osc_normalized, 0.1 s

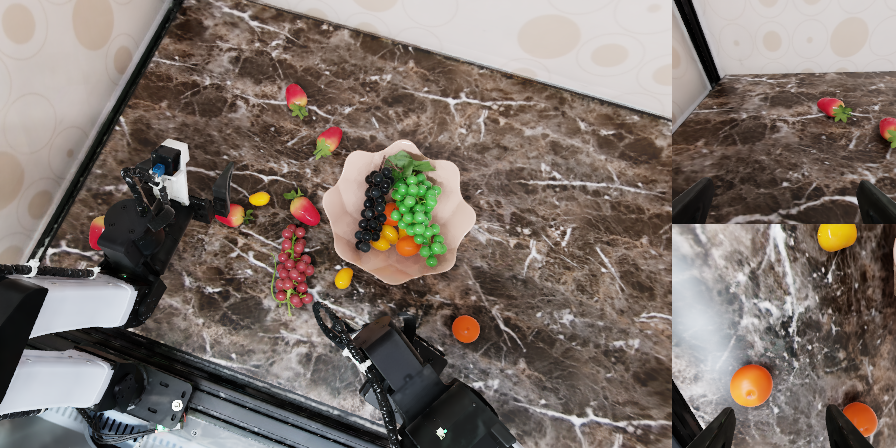R 172 -70 87, 23 15 -96, 94 -28 18, 62. L 363 317 106, 97 7 -23, 6 -100 -7, 94. Camera 156 14 748, 27 9 -96, 33 -94 0

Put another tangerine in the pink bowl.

[-0.013, -0.002, -0.001, 0.010, 0.025, -0.016, -0.33, 0.000, 0.000, 0.000, 0.000, 0.000, 0.000, -1.00]
